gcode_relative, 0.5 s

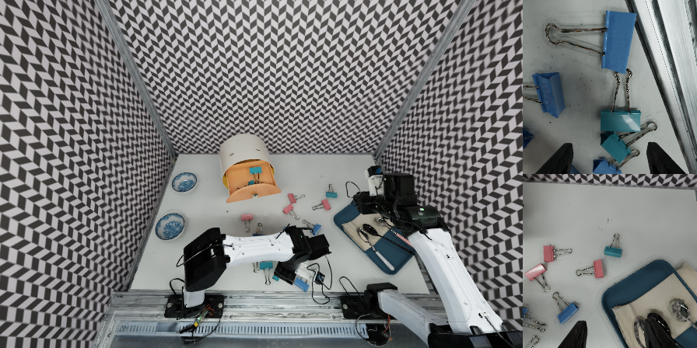R 297 -278 253, 70 7 -72, 10 -100 0, 46. L 107 -18 81, 3 3 -100, -89 45 -2, 58. Camera -103 64 880, 63 1 -78, 1 -100 -1

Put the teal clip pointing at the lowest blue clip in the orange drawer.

T1 G91 G1 X0.0 Y0.0 Z0.0 A0.0 B0.0 C0.0 S46.3
T2 G91 G1 X-0.7 Y-0.3 Z-16.0 A0.0 B0.2 C0.1 S56.8
